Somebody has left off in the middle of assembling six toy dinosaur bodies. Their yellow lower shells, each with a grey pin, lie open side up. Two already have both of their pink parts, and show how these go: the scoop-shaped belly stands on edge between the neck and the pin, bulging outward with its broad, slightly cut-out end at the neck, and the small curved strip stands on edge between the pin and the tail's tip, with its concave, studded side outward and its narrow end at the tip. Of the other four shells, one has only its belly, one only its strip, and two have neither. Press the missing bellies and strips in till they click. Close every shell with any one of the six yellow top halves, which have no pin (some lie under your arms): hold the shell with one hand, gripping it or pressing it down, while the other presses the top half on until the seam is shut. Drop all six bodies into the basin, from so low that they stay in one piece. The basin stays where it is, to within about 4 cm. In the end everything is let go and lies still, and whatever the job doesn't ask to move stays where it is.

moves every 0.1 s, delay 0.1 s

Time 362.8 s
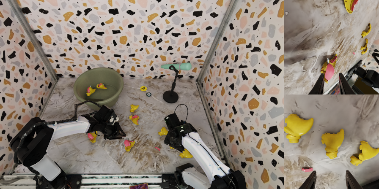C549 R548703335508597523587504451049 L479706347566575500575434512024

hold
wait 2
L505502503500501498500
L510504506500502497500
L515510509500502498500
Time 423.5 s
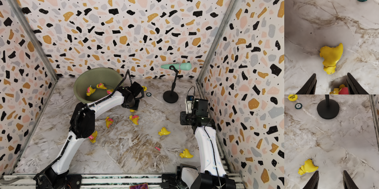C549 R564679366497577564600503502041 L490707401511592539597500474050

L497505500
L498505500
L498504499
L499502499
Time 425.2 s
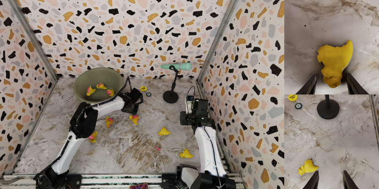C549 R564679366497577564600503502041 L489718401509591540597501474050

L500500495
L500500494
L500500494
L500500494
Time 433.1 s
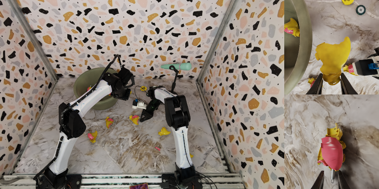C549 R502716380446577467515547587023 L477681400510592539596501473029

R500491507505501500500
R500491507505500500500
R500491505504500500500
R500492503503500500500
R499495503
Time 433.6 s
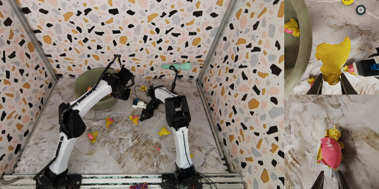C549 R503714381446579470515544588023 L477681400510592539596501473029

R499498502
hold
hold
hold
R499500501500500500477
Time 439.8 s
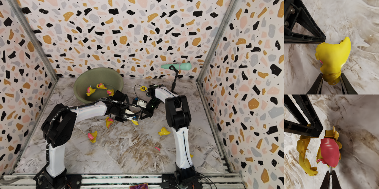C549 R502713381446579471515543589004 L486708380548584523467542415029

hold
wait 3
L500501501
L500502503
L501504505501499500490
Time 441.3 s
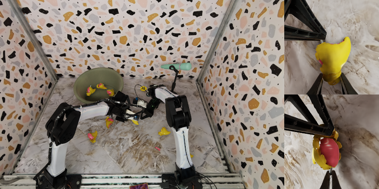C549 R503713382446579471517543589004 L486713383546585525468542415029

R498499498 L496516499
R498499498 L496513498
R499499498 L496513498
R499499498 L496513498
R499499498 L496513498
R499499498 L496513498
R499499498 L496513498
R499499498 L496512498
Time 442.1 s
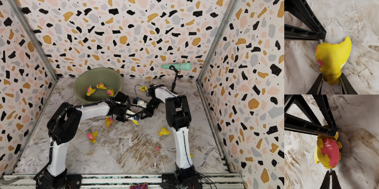C549 R503714382446579471516543589004 L486714384546585525469542415029

R499499498 L496512498499500503490
R499499498 L496512498499500503490
R499499498 L496512498499500503490
R499499498 L496512498499500503490
R499499498 L496512497499500503490
R499499498 L496512497499500503490
L496512497499500503490
L496512497499500503490
L496512497499500503490
R499500498500500501514 L496512497499500503490
R499500498500499501511 L496512497499500503490
R499499499500500500507 L496512497499500503490
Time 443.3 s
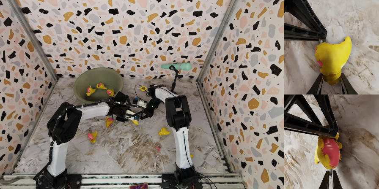C549 R502714381446579471515543589011 L486714384547585525468542415029

R502498503 L494511496498499504490
R502498503 L494512496498499504490
R502498503 L494511496497499503490
R506496501500501499500 L494511496497499503490
R510493500499500498500 L495511495497499503490
R517488507501504497500 L493509493496499504490
R525483514504507495500 L490507490495499505490
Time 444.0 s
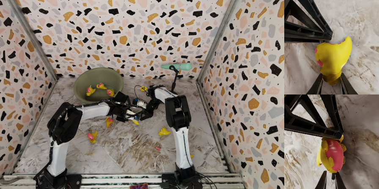C549 R502714381446579470514544589014 L487714384547584525468543415029

R541474512508517492500 L487499489493497507490
R557466510511528488500 L484491487492496508490
R574463500514541484500 L478472489490491508490
R581464498517549481500 L475454491490487507490
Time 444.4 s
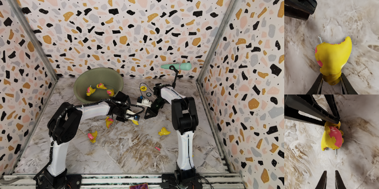C549 R512705379446582481529539587014 L486714383544587523468540414029

R583468496518555482500 L470429498491480505490
R583468500520558484500 L468405507493474501490
R583470503522560487500 L462389516496466498490
R583469504523561490500 L456386518497460497490
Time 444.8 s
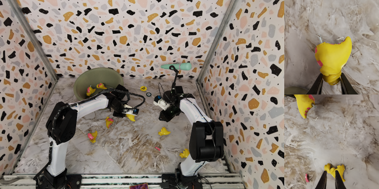C549 R533692369457588518571521567014 L479701385534592521480529407029

R579470503523558493500 L447401520497453495490
R576469503524555494500 L441416522496448494490
R562475506520543495500 L435444526496443492490
R551481508516534496500 L433465531496439491490
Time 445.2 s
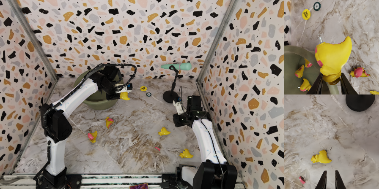C549 R553683364480583552596508526014 L466672398527589537523532408029

R536487513511523497500 L431493529495438491490
R528492515508516496500 L431505529496437491490
R522493517507511496500 L433509531501440490490
R520493517507510495500 L435506535506442489490
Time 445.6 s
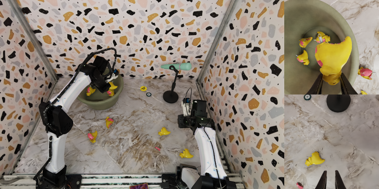C549 R558681362489580559599507510014 L446673410507590542572524435029

R520493517507509495500 L446513539509452490490
R520493516507509495500 L456525540510462492490
R517493515506507496500 L470543535507475495490
R512494513505505497500 L480553530504484496490
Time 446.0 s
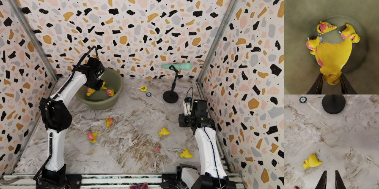C549 R561681364493579561600505505014 L430684421493590544594521473029

R507495510504502498500 L488546526505490497490
R503495507504501499500 L491536524506493498490
R501496503 L493519521507495498490
R500498501 L494508519507496498490
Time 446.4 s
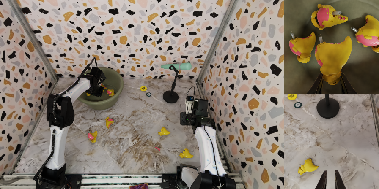C549 R564680366497577564600503501014 L426706426489591539596520480029

L494499514506496498490
R499500499 L494495509505496499490
R498500498 L495491506504497499490
R498500498 L495489504503497499490
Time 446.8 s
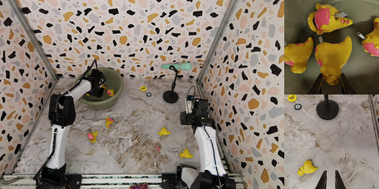C549 R564679367497576564600502501014 L425711429489591541596520482029

R498500499 L495488503503497499490
L495487503503497499490
L495486503503497499490
L495487503503497499490
L496487503503497499490
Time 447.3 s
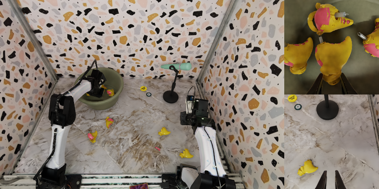C549 R564679367498576565600502501014 L425711429489591541596520482029

L498487503503498499490
L499487502503499499490
L500487502
L500488502
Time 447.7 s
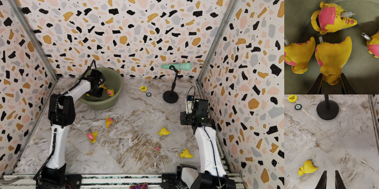C549 R564679367497576565600502501014 L424711429489591541597519484028

L500488502
L500488502
L500491502
L500495501
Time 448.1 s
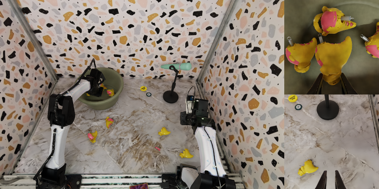C549 R564679367497576565600503501014 L424709430489590542597519485028

hold
hold
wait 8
L500502500499500501514
L500502500499500501512
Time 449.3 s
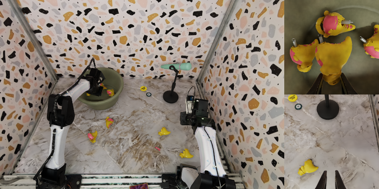C549 R564679366497576564600503501014 L424708430489589544597519485029

L500501500500500500511
hold
hold
hold
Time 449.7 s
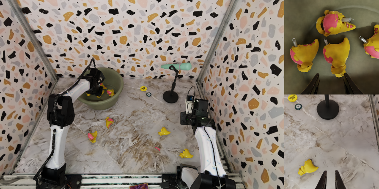C549 R564679366497576564600503501014 L424708430489589544597519485040

L500499495498500501500
L500496491497499501500
L500486484496499501500
L501475479495499501500
L504454474496499501500
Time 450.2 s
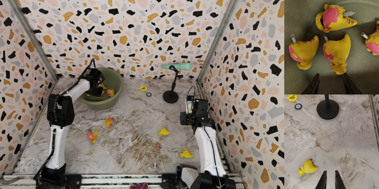C549 R564679366497576564600503501014 L423708428488591541597519485040

L506436472
L515422472502500499500
L523418471503502497500
L541436465502506496510
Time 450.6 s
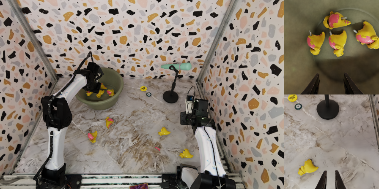C549 R564679366497576564600503501014 L425689422488590542597519485040

L554457459500509496510
L568482449495512496506
L575496445493514497500
L577503445492515496500
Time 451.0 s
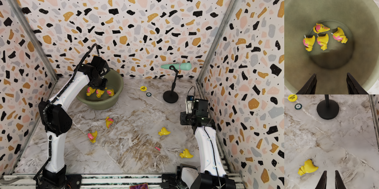C549 R564679366497576564600503501014 L443672412496588547595517476050

L577504446492515496500
L577501449494515495500
L577500450494514495500
L579500453496515493500
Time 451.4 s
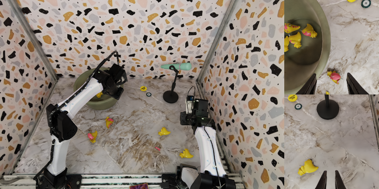C549 R564679366497576564600503501014 L468672396507590543589514457050

L582504457496515493500
L582523459494515495500
L583536460493515496500
L579548459493514497500
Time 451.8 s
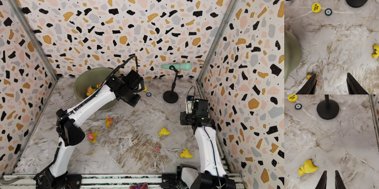C549 R564679366497576564600503501014 L494669382521588542581508442050

L577551461494514497500
L574556465495513496500
L572561468495513495500
L562568469495511497500
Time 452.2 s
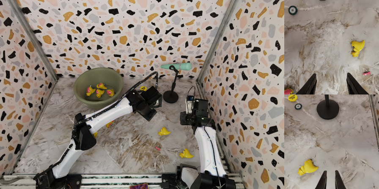C549 R564679366497576564600503501014 L517684368528590534571504429050

L555572471495510498500
L540564476495507500500
L527557482495505501500
L514540489495503501500
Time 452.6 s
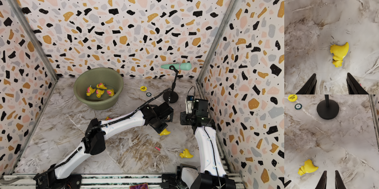C549 R564679366497576564600503501014 L532701359532590528563502422050

L508526493496502501500
L505519494496501501500
L503519493496501501500
L503518493496501501500
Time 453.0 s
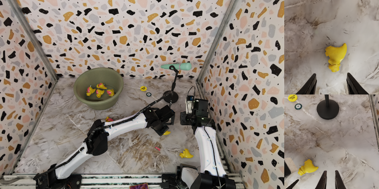C549 R564679366497576564600503501014 L534704359532590528562502422050

L503518493496501501500
L501518494497501502500
L500516495497501502500
L499510496
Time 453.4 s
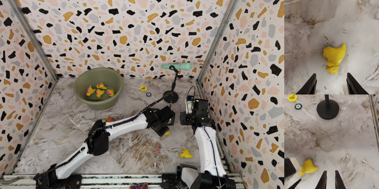C549 R564679366497576564600503501014 L535707358533591525562500421050

L500503498
hold
hold
hold
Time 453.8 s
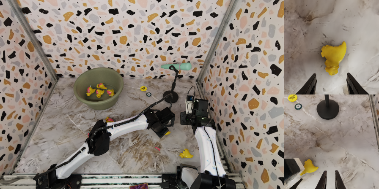C549 R564679366497576564600503501014 L535709357532592524561499421050

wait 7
L502501500502500499500
L504504501503500497500
L501512500503500498500
L501511499503500498500
L504501501503500497500
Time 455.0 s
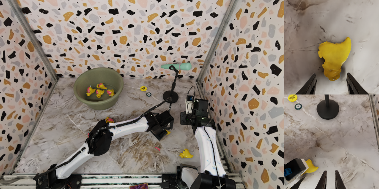C549 R564679366497576564600503501014 L533717356529593523561500421050

L505497504503500496500
L503499503502500498500
L501500502
hold
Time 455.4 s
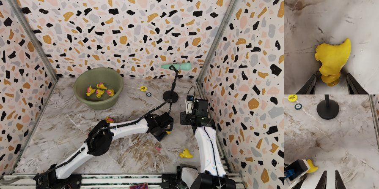C549 R564679366497576564600503501014 L534718356532592524561500421050

hold
hold
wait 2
L498500499
L498500499
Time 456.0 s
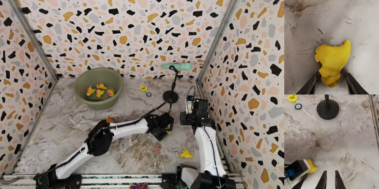C549 R564679366497576564600503501014 L535718357532591525561500421050

L498500499
L498500500
L498500499
L498500499
hold
L498500500
L498500499500500501460
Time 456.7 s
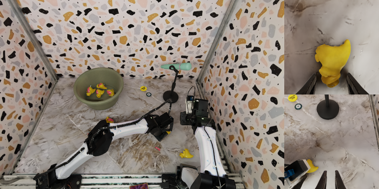C549 R564679366497576564600503501014 L535718357532591525561500421050

L498500499500500501460
L499500499499500500470
L499500499499500500471
L499500499499500500471
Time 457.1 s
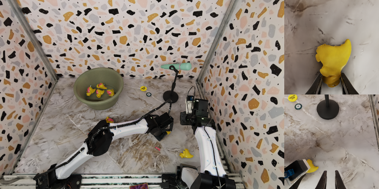C549 R564679366497576564600503501014 L535718357532591526561501421030

L499500498499500500471
L497498497499500501490
L495496496498500502490
L499485500500499499490
L504474504502497496490
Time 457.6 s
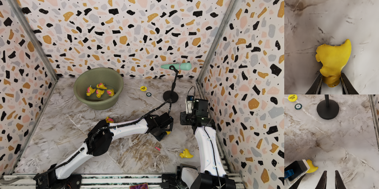C549 R564679366497576564600503501014 L534718356532591525561501421030

R491501502500498502509 L490466506503494494490
R481502504501497505509 L477459509504491492490
R458507507500491508505 L452455511505487491490
R439511508499486511500 L439452518507483489490
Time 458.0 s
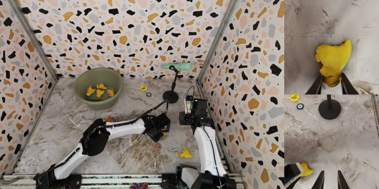C549 R561679367494576564600505503022 L525716353527593523563501423030

R424517508497482513500 L430454523509481488490
R419522507495481514500 L430457525510480487490
R417524506494481514500 L432461524511481488490
R417523505493481514500 L432464522511482489490
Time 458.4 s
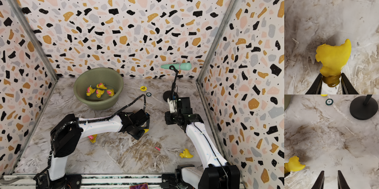C549 R537684369473578557596516524022 L497708354525593528575500434030

R417522504492481513500 L430466520511483491490
R417518505492481513500 L428467519511483492490
R416513506492480513500 L428468518511483493490
R416511506492480513500 L427469518511484494490
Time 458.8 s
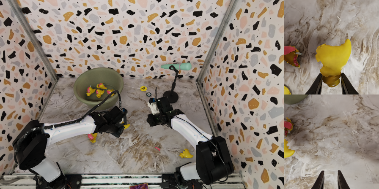C549 R511695368454581537586530541022 L469701355523590536586499449030

R417512504491480512500 L427470517511485495490
R417514502489479510500 L425472515510487497490
R421513503489481509500 L425473513510488497490
R424513504490482508500 L426474512509489498490
